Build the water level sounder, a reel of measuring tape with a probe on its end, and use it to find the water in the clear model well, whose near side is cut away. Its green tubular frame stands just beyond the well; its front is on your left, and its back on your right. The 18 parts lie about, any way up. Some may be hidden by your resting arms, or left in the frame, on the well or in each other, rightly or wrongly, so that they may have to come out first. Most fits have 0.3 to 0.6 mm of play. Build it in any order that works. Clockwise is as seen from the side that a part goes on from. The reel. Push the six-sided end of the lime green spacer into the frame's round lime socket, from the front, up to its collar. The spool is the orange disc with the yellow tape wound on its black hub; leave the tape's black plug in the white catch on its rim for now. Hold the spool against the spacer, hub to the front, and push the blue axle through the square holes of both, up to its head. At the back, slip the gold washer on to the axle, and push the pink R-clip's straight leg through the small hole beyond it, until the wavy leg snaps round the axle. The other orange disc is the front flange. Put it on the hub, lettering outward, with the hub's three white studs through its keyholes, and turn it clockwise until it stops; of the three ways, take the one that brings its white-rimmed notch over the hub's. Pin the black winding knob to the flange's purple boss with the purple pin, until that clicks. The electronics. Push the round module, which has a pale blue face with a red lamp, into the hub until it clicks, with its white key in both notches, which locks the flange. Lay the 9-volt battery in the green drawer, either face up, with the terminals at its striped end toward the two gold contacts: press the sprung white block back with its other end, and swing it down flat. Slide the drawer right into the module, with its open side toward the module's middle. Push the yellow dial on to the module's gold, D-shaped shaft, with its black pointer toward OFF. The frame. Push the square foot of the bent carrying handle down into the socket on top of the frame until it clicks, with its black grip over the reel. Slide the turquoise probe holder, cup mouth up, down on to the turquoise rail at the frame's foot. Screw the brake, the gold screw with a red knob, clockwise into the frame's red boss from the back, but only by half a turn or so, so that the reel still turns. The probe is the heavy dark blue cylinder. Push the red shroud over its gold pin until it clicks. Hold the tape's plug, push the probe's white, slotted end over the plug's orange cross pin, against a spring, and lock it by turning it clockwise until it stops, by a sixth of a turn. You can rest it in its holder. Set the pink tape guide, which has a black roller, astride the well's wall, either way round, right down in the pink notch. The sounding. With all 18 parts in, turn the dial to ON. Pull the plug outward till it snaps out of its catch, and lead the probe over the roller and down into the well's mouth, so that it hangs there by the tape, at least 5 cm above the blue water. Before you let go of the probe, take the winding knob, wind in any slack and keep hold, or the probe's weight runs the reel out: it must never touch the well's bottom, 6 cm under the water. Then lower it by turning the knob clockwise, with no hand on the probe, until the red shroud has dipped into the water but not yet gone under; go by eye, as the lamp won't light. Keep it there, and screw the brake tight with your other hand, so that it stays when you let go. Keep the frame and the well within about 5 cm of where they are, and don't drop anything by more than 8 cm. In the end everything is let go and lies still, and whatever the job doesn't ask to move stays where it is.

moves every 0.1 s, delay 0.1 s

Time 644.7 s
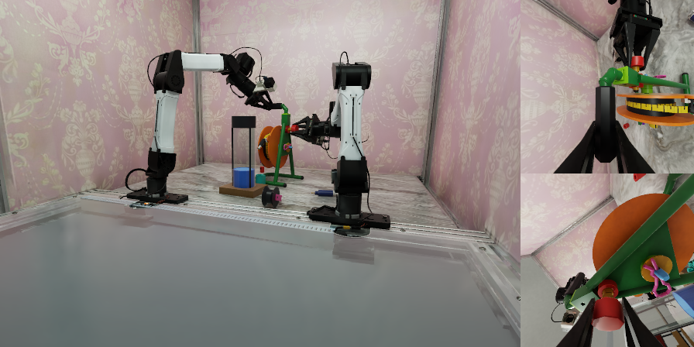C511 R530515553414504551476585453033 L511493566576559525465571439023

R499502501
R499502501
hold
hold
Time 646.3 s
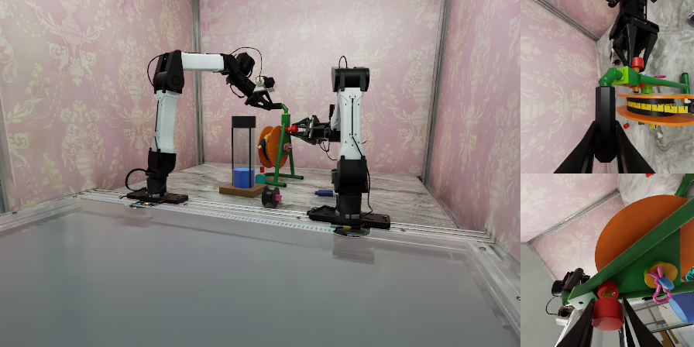C511 R530515554412499547479591463033 L511493566576559525465571439024

R495502499509498497490 L501499498
R495502500507499497490 L501499498
R495502500506499498490 L501499498
R495502500505499499490 L501499498
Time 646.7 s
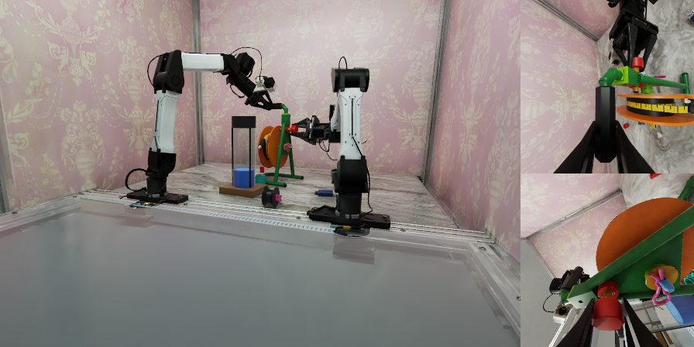C511 R530515554412498547481592467033 L511493566576560525465571439024

R495502500504499499490 L501499498
R495502500504499499490 L501499498
R495502500504499499490 L501499498
R495502500503499499490 L501499498
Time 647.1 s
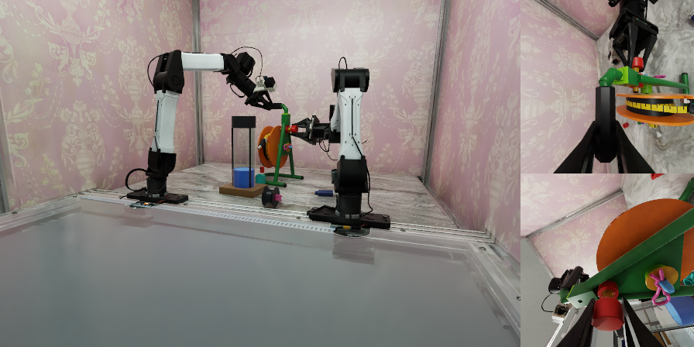C511 R530515554412498547481593468033 L511493566576560526465570438024

R495502499503499499490 L501499498
R495502500503499499490 L501499498
R495502500 L501499498
R495502500 L501499498
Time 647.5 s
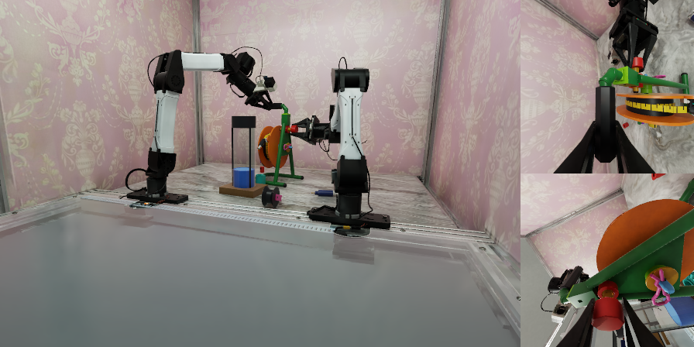C511 R530515554412498547481593469033 L511493566576560526465570438024

R495502500
R495502500
R495502500
R497502500501500500490 L500500500
R499502500 L498501502500500500490
R499502500500500500524 L498501502
R499502500500500500524 L499501501
R499502500500500500521 L499500501
R503502501 L499501502
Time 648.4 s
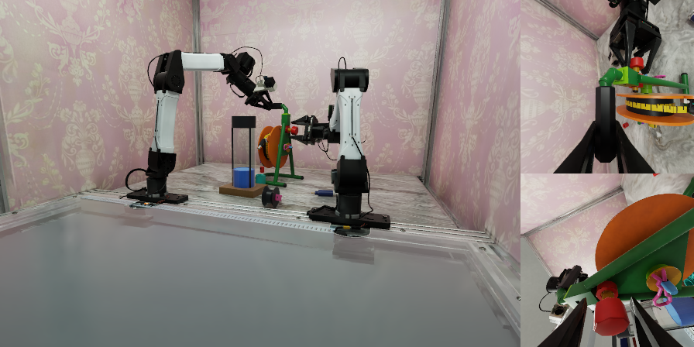C511 R528515553411498546482593468056 L511493566576560526465570438024

R506502502 L499500502
R505502501 L499500501
R503501501 L499501501
R503502501 L499501501
R503501501 L499500502
R503501501 L499500501
hold
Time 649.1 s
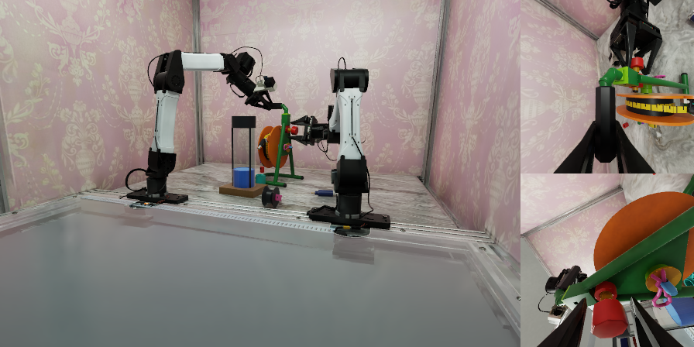C511 R528516553411498545482593468056 L511493566576560526465570438024

hold
R501500499517501490500
R502500499533502481500
R503500498546503473500
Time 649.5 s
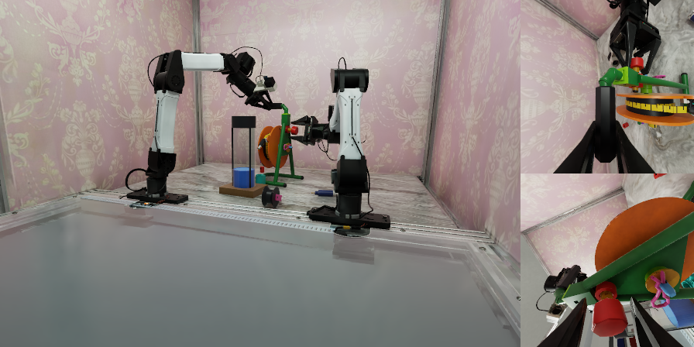C511 R529516554411498546486596475056 L511493566576560525465570438024

R503499497552503469500
R503497497555504467500
R503492496558503466500
R503489495559503466500
